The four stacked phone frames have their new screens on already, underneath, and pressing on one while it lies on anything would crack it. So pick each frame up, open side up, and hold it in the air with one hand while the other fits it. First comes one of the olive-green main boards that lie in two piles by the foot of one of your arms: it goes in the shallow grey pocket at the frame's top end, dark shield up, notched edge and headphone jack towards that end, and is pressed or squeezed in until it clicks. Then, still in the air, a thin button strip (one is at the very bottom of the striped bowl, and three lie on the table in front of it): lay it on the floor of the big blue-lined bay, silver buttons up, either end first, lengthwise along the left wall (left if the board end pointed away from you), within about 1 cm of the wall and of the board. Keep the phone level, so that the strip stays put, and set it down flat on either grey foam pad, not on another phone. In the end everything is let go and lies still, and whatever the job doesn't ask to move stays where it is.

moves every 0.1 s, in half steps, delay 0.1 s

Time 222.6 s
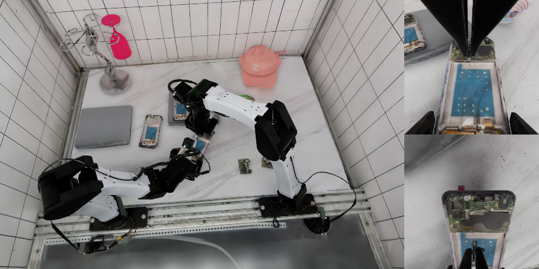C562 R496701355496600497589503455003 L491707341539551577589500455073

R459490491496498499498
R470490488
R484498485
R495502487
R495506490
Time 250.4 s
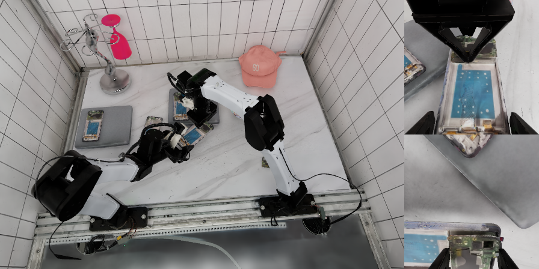C562 R499705371501600498570501572046 L483707354562551559569499428073

R500492500
R500488500
R500486500
R500486500 L501496501
R500488500 L501496501
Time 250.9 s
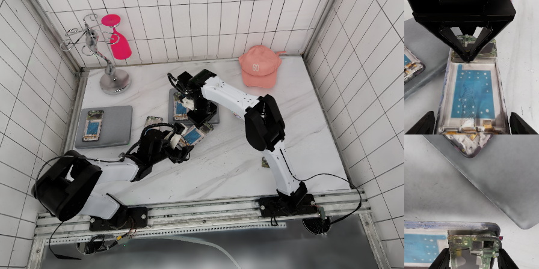C562 R499705371500600499570501571046 L483707354562551559569499428073

R500492500
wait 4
R500502500
R500504500499498499490
R500506500
R500508500
R500512500497498497490
R501514499
R501514499
R501514499
R501514499
R500512500
R500512500
R500512500
R500512500
R500512500
R500510500
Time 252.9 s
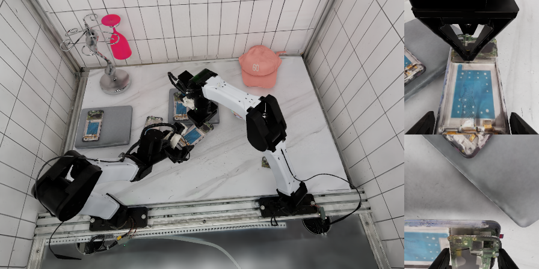C562 R500705371500600499571501571046 L483707354562551560569499428073

R500506500
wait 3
R499500501
R497500503
hold
R499502501
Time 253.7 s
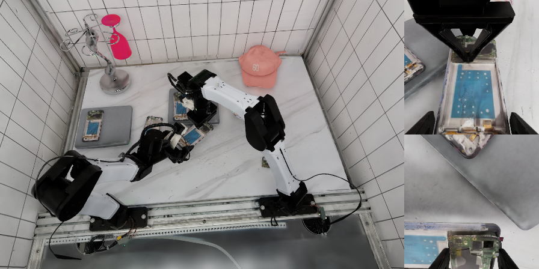C562 R499706371500600499570501571046 L483707354562551560570499428073

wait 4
R501504499499502499490
R501506499
R501508499497500497490
R503508497 L501496501
R503508497 L501496501
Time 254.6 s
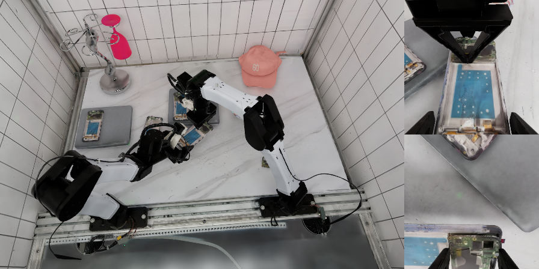C562 R499707371501600497570501571046 L483707354562551560570499428073

R503504497 L501496501
R503504497 L501496501
R503504497 L501496501
R503504497
R503504497 L501496501
R503504497 L501496501
R503504497 L501496501
R503504497
R504504498 L501496501
R504502498 L501496501
L503494503
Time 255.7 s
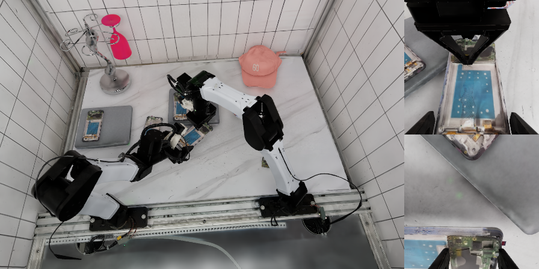C562 R499708371501600497570502571046 L483708353562552559570499428073

R504498498 L503494503
R503498500 L503492503
R504498501 L503492503
R503498500 L502492504
R503498500 L502492504
R503498500 L502492504
R503498500 L503494503
R503498500 L503494503
R503498500 L503494503
R503498500 L503494503
L503494503
R500500500 L502494504
L502494504
L503494503
R500498500 L503494503
R500496500 L503494503
R500494500 L502494504
R500492500 L502494504
R497490500 L500494503
R497488500 L502494504
R497488500 L500496503
R496490499
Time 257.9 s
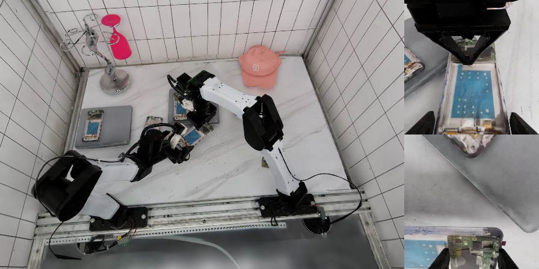C562 R499707371502600497570501571045 L483707353562551559569499428073

R496488499
R496488499
R494490497
R494492497
R494494497 L499504499
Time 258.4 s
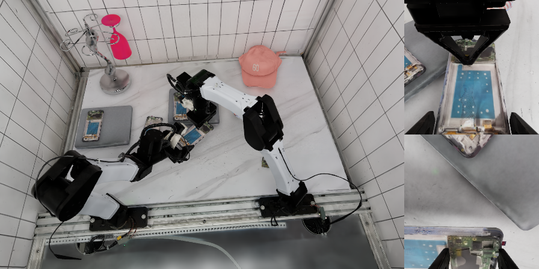C562 R499706371502600498570500571045 L483707354563550560569499428073

R494494497 L499504499
R493494496497500503517 L499504499
R493496496497500503517 L499504499
R493498496497500503515 L497506497
R492500500 L496514493494498503490
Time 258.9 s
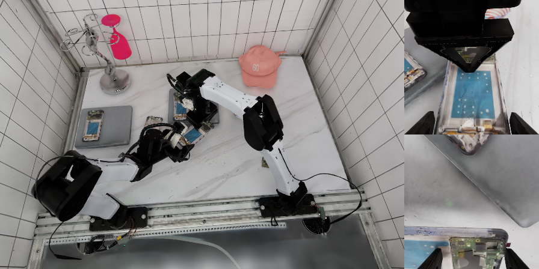C562 R500706371503600497570500571061 L484705354563548561569500428073

R492500500 L494514495493498504490
R493502502 L494514495493498504490
R493502502 L494514495492498503490
R493502502 L496514493492498503490
R494490503503500506500 L496516493493498504490
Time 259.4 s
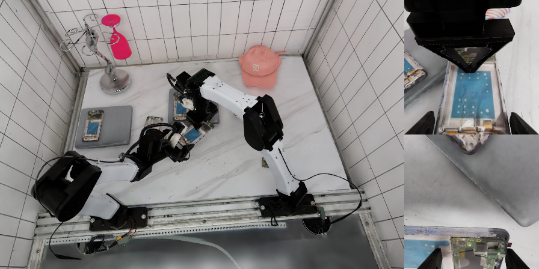C562 R500705370503600497570500571061 L484705354563548561569500428073

R493476504504500507500 L497514494494500503490
R496448504507502510500 L496514496494500503490
R499420504512502514500 L497514494494500503490
R514416500512516514500 L496516493494500503490
R531418493512530514500 L494520492493500504490
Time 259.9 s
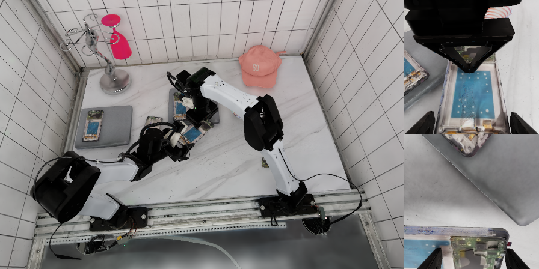C562 R499703371502600498571500571061 L484704355563548561570500428073

R549434491507542510500 L494520492494500503490
R562462490503550506500 L496516493
R566486496501554501500 L497512494
R568496498501556501500 L497512494
R562490501504556501500 L498510496
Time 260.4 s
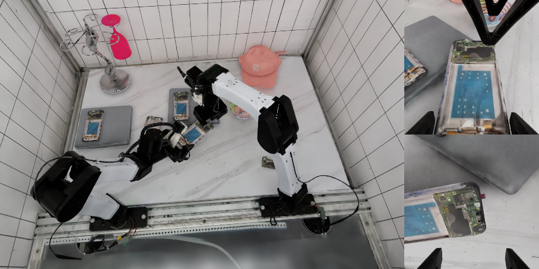C562 R509698367500600497587501549061 L483706354562550560570500428073

R558484502507558504500 L499504499
R558482502507558504500
R559486501507558504500 L501494501
R561488499506558503500 L501494501
R561490499507556501500 L501496501
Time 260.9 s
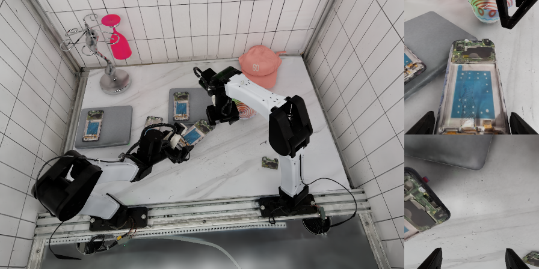C562 R519699365500600495598501520061 L483707354562551560570499428073

R561490499507556501500
R562492501507556501500
R564492499507558501500
R564492499507558501500
R564492497508556500500
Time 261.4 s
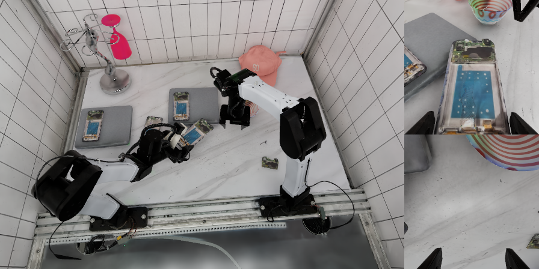C562 R531701363500600493598498483061 L483707354562550560570499428073

R561494497508556500500
R562494495508556500500
R564496497508556500500
R564496497508556500500
R564496497508556500500
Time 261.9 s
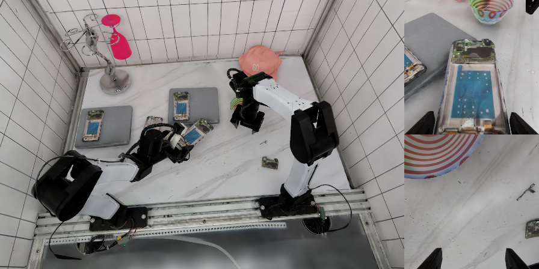C562 R543702362500600493587497451061 L483707354562550560570499428073

R562498495508556500500
R563502494510556498500
R563510494508554497500
R563516494508554497500
R555526497508546497500
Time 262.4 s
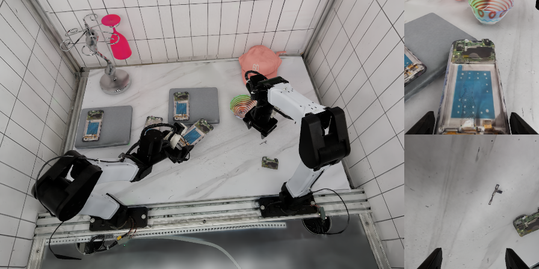C562 R554705360498600493565496424061 L483707354562550560570499428073

R545528499508538497500
R534526502510528498500
R524516506510520498500
R519514506510514498500
R513512507510510498500
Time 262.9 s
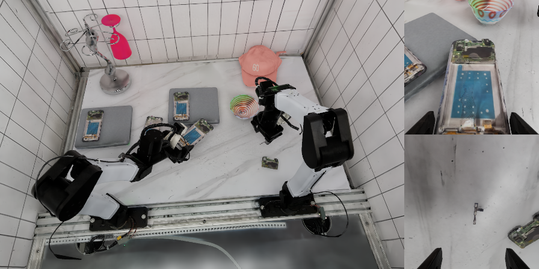C562 R559712359498600493551495414061 L483707354562550560570499428073

R513516504508506497500
R514516502507506498500
R514516502506506497500
R514518500506506497500
R514516500504504496500
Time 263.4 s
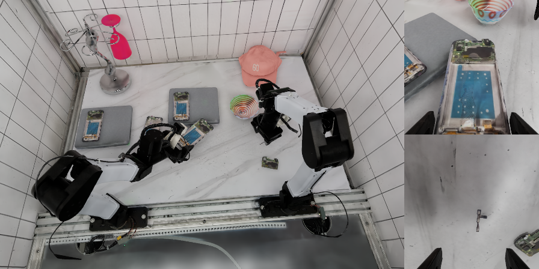C562 R559715359497600496550498413061 L483707354562550560570499428073

R514512500
R514508500
R514506500
R514506497
R515504495
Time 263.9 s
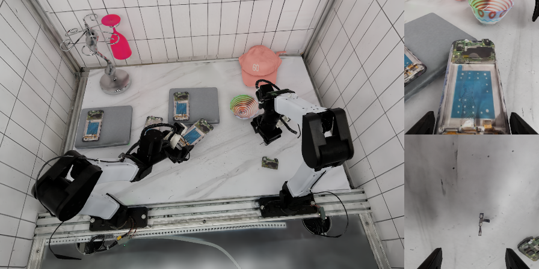C562 R559716360497600497549499413061 L483707354562550560570499428073

R515504495
R514502497
R511500500
R507498501
R504498501
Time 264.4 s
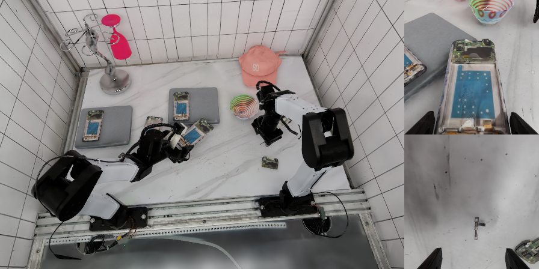C562 R560717359499600496548497413061 L483707354562550560570499428073

R503496503
R501496501
R501496501
R500496500
R499496501
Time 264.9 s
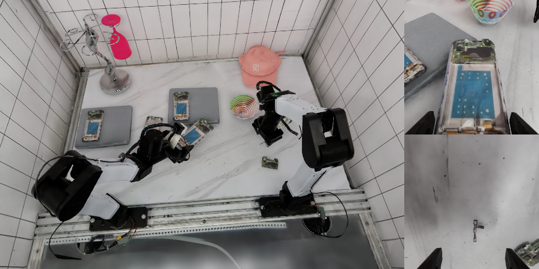C562 R561717359499600497548497412061 L483707354562550560570499428073

hold
hold
hold
R500500500499500501462
R500500500499500501462
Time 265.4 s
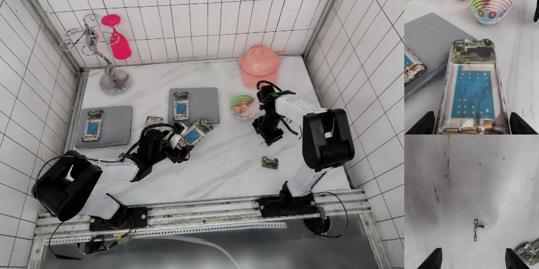C562 R561716359499600497548498412052 L483707354562550560570499428073

R499500499499500501479
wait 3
R501510499503500503500
R503518497
R503518497504502504500
R499518501504500504500
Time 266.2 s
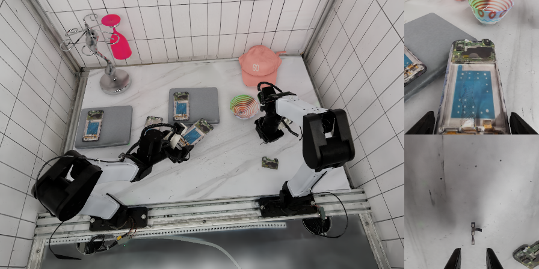C562 R562718358499600497547497412023 L483707354562550560570499428073

R497516506507500504500
R496518507506500503500
R497518506
R496518507
R496522504
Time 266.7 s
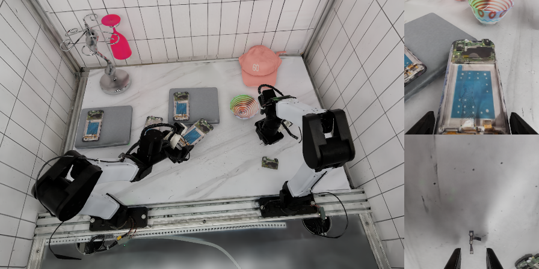C562 R562720358499600499547500412023 L483707354562550560570499428073

R497520500
R497516500
R499514499
R499514499
R497514497
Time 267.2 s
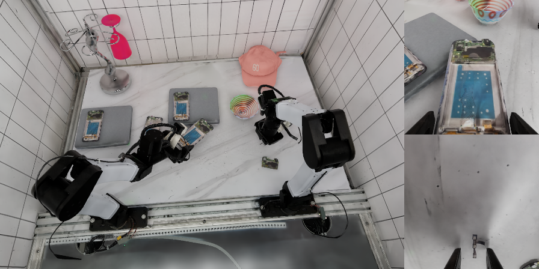C562 R562721359498600501547501412023 L483707354562550560570499428073

R498514496
R498512496
R499506499
hold
hold
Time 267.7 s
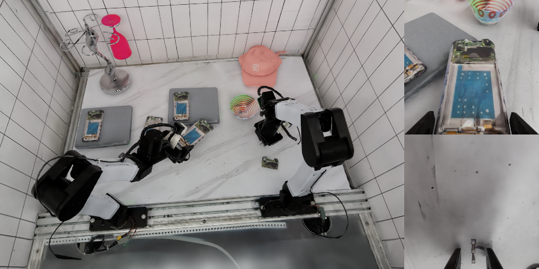C562 R562723359498600499547500412023 L483707354562550560570499428073

hold
hold
R500502500501500501476
R500504500501500501476
R500504500500500500492
hold
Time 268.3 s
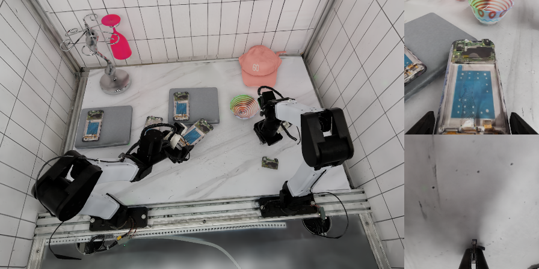C562 R562723359498600500547501412003 L483707354562550560570499428073

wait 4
R501488499
R501472499
R497446500
R493418502
R475394506504496501498
R461384504504496501498
R438402496499494501498
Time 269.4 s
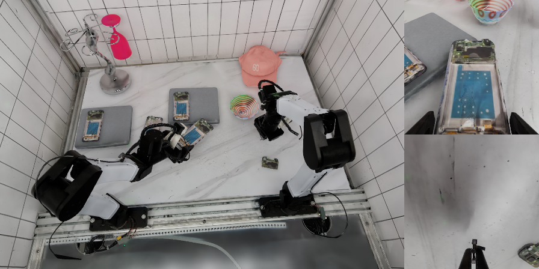C562 R560714361497600500548502412003 L483707354562550560570499428073

R426424491496494502498
R430444487494496500498
R427464487493496499498
R423476491493498499498
R415480497496496502498
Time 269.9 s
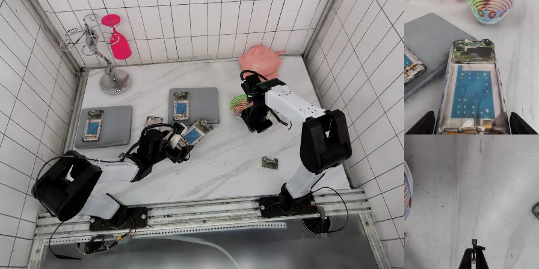C562 R545703362496600501554502416003 L483707354562550560570499428073

R412478500499496501498
R411478501500496503498
R410476503500498503498
R439480501
R441480499499500501498
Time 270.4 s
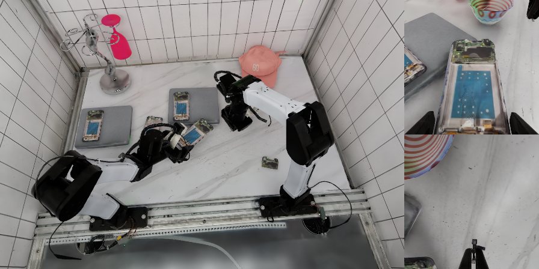C562 R526702363495600500560503420003 L483707354562550560570499428073

R435480499499498501498
R415478503499494501498
R436480498
R439482495499498501498
R439480495497498500498
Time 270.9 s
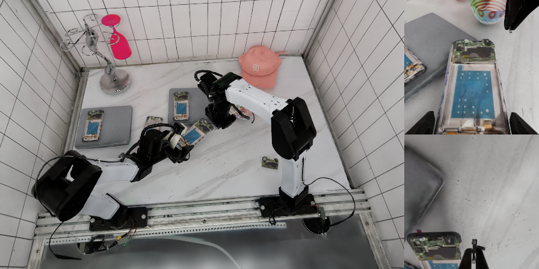C562 R513701364493600500563504422003 L483707354562550560570499428073

R419478501500496500498
R438482496
R442482492499496501498
R443482493497496500498
R429480499499496501498
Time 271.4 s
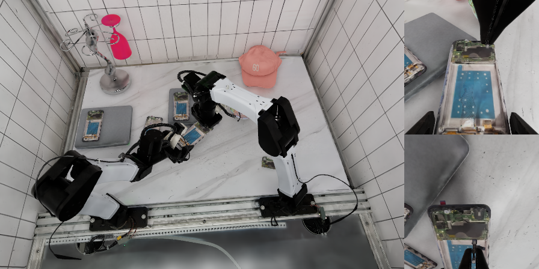C562 R499700366492600501566506425003 L483707354562550560570499428073

R449484493
R460492484497496497498
R471494487
R464496494497498497498
R476504491
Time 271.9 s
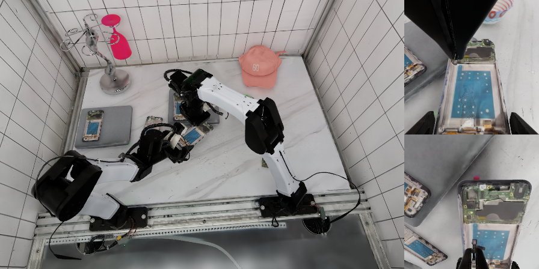C562 R488700367491600501568507427003 L483707354562550560570499428073

R490508488
R498510487496500496498
R498508490
R498512490
R498514490
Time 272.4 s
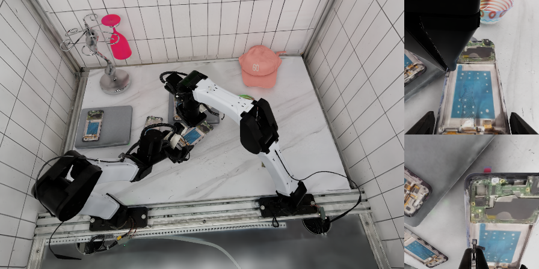C562 R487703367492600499569505427003 L483707354562550560570499428073

R497514492497500497498
R497512492
R496506493
R496502493
R496500493
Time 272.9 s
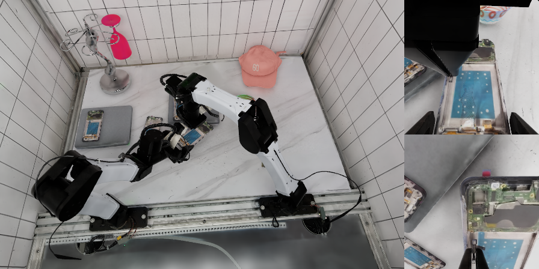C562 R487705367493600499569504427003 L483707354562550560570499428073

R497498492
R497498492
R497498492
R497498492
R498498493
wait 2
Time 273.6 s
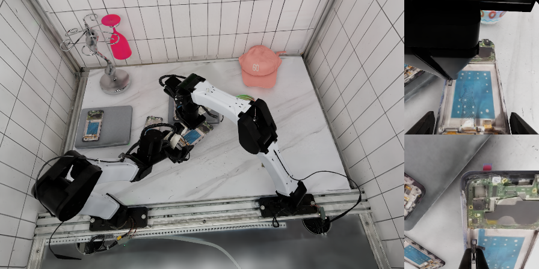C562 R487705366493600498569504428003 L483707354562550560570499428073

hold
hold
hold
hold
hold
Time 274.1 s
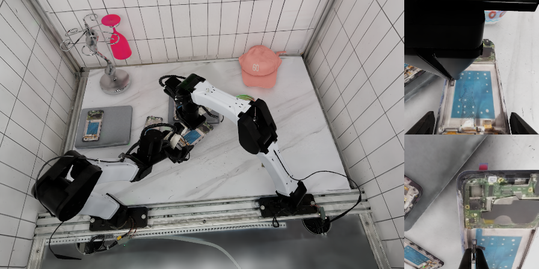C562 R487705365494600498569503427003 L483707354562550560570499428073

hold
R500500503501500499498
R502502504
R503502506500500497498
R504504504
R506504505498500496498
R507504504
R507504504
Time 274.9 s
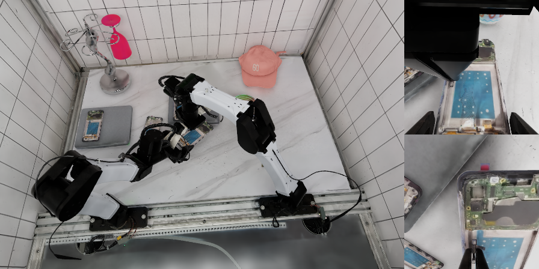C562 R487706366495600497569501427003 L483707354562550560570499428073

R509502503
R507502504
R507502504
R506502503
R506502503
R504502501
R504502501
R504502501
R504500501
R504500501
R504500501
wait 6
R500500500500498500514
R500500500500500500506
hold
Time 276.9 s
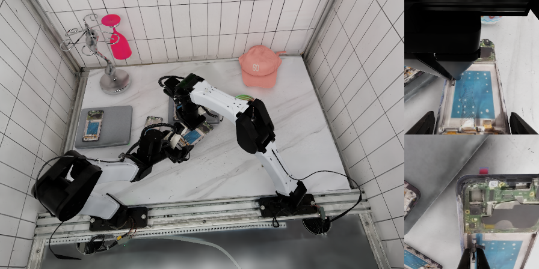C562 R487706366496600497569501428012 L483707354562550560570499428073

hold
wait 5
R500486500501500501500
R499474499504500504500
R501446501507500510500
R502418504512500514500
